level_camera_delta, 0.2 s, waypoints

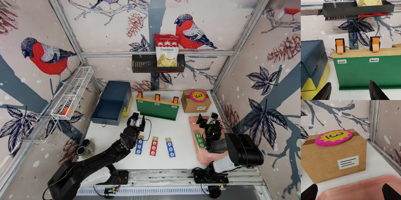R 409 772 482, 19 15 97, 97 9 -21, 96. L -74 648 417, 20 4 98, 98 7 -20, 53. Camera 899, -1 77 64, 100 1 0

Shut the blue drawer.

R500500500 L457527468480506503501
